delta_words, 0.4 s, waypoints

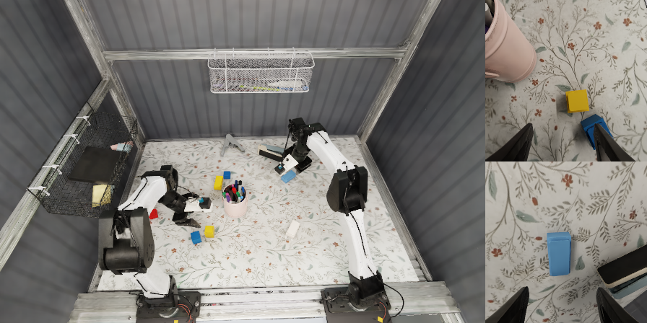R 208 805 628, -10 99 13, -60 -16 78, 68. L -167 792 386, 57 82 -7, -15 1 -99, 60. Camera 889, -1 77 63, 100 1 0

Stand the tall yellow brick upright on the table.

R up 1 tipaway 0 close 1 L right 21 down 5 near 17 tipaway 1 ccw 5 tipleft 12 open 1
